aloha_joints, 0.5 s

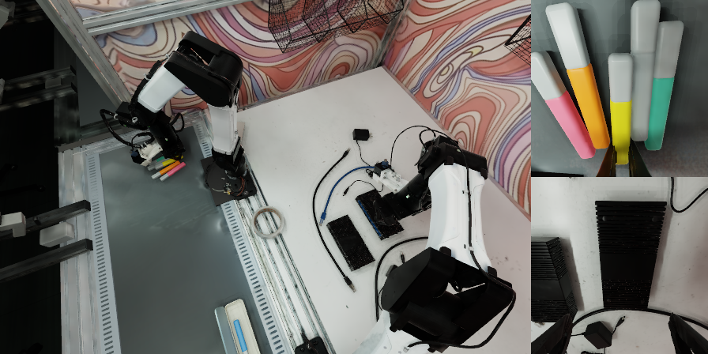R joints 40 129 119 -81 0 -50, 331 -24 89, -2 -2 -100, 100 0 -2, 90. L joints 143 84 41 -48 0 -46, -167 430 13, 0 -1 -100, -15 99 -1, 11. Camera -62 -102 710, 18 44 -88, 92 -38 0
[2.493, 1.468, 0.713, -0.830, -0.004, -0.795, 0.12, 0.700, 2.258, 2.070, -1.408, 0.007, -0.868, 0.98]

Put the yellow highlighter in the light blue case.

[2.495, 1.399, 0.829, -1.043, 0.000, -0.788, 0.06, 0.700, 2.258, 2.070, -1.408, 0.007, -0.868, 0.98]
